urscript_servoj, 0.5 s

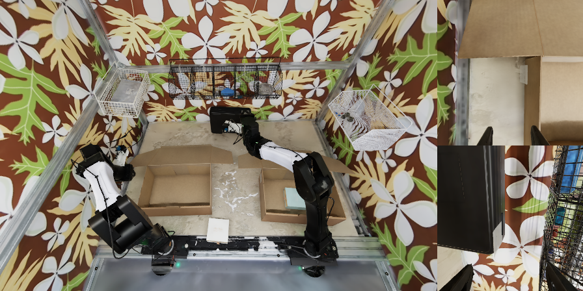R joints 32 119 87 19 30 -83, 553 -51 224, 98 4 -21, 21 0 98, 70. L joints 42 82 72 -62 16 35, 256 476 177, 38 0 -92, 6 -100 3, 37. Camera -103 47 878, 59 4 -80, 2 -100 -4
servoj([0.5634, 2.0735, 1.5242, 0.3292, 0.5192, -1.4540]) # right
rq_move(66) # right
servoj([0.7315, 1.4316, 1.2554, -1.0865, 0.2734, 0.6078]) # left
rq_move(154) # left

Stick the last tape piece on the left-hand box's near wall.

servoj([0.5108, 2.2424, 1.5515, 0.6090, 0.4738, -1.5359]) # right
servoj([0.8248, 1.4490, 0.9672, -0.5985, 0.5627, 0.6580]) # left
rq_move(152) # left
